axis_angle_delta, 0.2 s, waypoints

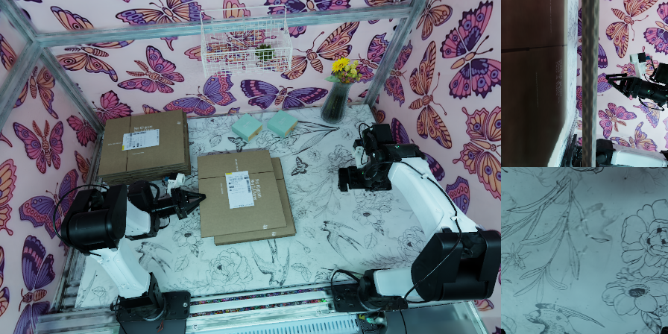R 293 -302 146, 23 2 -97, -1 -100 -2, 94. L 299 172 94, 27 -96 -8, 4 -7 100, 6. Camera -82 12 876, 53 0 -85, -4 -100 -3

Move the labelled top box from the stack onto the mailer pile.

right position: 0.3 -0.2 0.1; rotation: -0.79 -0.59 0.18 1.2; gripper: 9.5
left position: -0.1 -0.1 2.9; rotation: -0.97 -0.15 -0.21 1.0; gripper: 0.0
